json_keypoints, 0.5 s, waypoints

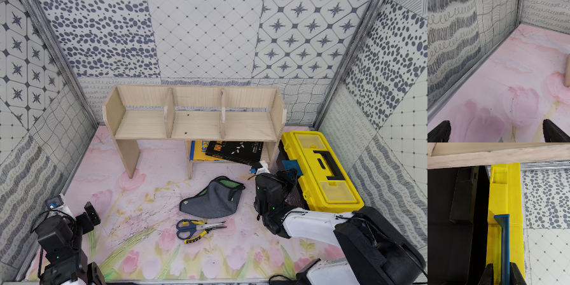R 319 -301 176, 72 -69 -9, 4 -10 99, 12. L 212 418 118, 82 43 -38, 47 -88 1, 88. Camera -117 -17 799, 68 -2 -73, -2 -100 1
{"right": {"points": [232.3, -218.8, 186.7, 318.0, -299.9, 159.6, 319.2, -302.9, 191.8]}, "left": {"points": [114.6, 365.7, 164.5, 238.0, 369.7, 118.8, 186.9, 465.3, 117.9]}}

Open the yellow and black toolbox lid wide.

{"right": {"points": [234.5, -251.1, 285.2, 320.6, -314.3, 229.6, 323.5, -322.9, 247.5]}, "left": {"points": [114.6, 365.7, 164.3, 238.0, 369.7, 118.5, 186.9, 465.3, 117.6]}}
